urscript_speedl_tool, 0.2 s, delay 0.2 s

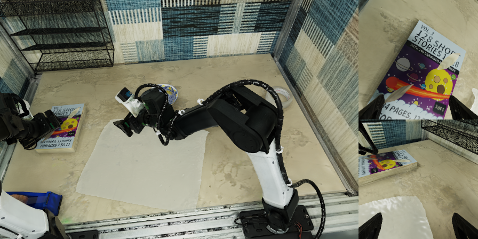R -197 627 501, -82 37 44, 46 -4 89, 92. L -458 648 451, 1 82 58, 83 -33 45, 86. Camera 718, -1 80 60, 100 1 0

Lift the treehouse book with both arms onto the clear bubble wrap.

speedl(in_tool([0.040, -0.048, 0.107, 0.29, -0.07, -0.07]), a=5) # right
rq_move(0) # right
speedl(in_tool([0.005, 0.009, 0.012, -0.40, -0.04, 0.48]), a=5) # left
rq_move(12) # left
